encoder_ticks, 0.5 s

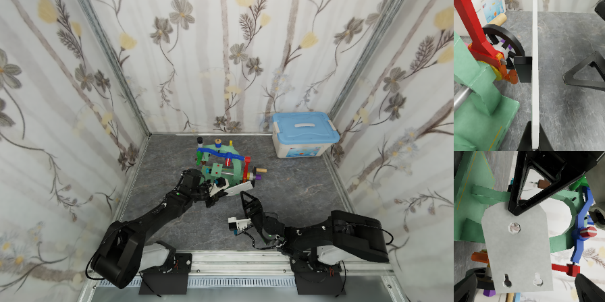R joints 74 84 17 63 45 -97, 208 -16 166, 88 47 -5, -3 17 98, 95. L joints -25 72 34 0 42 31, 245 67 144, 24 -85 -47, -97 -24 -7, 4. Camera -126 60 897, 63 0 -78, 0 -100 0
2888,3008,2246,2764,2556,947,95,1760,2869,2438,2046,2522,2405,4

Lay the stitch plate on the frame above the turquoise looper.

2872,2926,2340,2390,2525,1219,34,1916,2842,2333,2249,2633,2578,0
